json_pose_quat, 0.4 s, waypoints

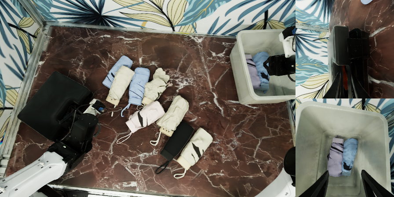R 539 -433 154, 53 1 -85, 21 -97 12, 68. L 315 298 70, 73 49 -48, -25 -46 -85, 21. Camera 149 4 764, 32 3 -95, 9 -100 0
{"right": {"position": [0.539, -0.433, 0.154], "rotation": [0.027, 0.954, 0.117, 0.276], "gripper": 0.068}, "left": {"position": [0.315, 0.298, 0.070], "rotation": [0.418, -0.803, 0.308, -0.292], "gripper": 0.021}}

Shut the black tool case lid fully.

{"right": {"position": [0.515, -0.385, 0.206], "rotation": [-0.042, 0.946, 0.181, 0.266], "gripper": 0.094}, "left": {"position": [0.306, 0.295, 0.066], "rotation": [0.436, -0.800, 0.300, -0.281], "gripper": 0.020}}
